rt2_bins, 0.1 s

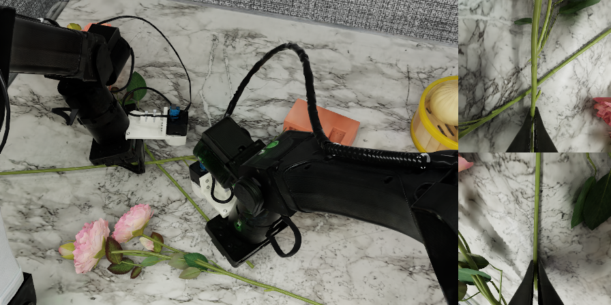R 222 75 14, 4 22 -97, 81 -58 -10, 4. L 321 264 14, 1 -30 -95, -96 -28 7, 2. Camera -116 -6 711, 58 15 -80, 26 -97 0

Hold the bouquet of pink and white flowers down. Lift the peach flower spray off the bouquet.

0 128 128 131 128 128 128 255 128 128 137 128 127 128 255
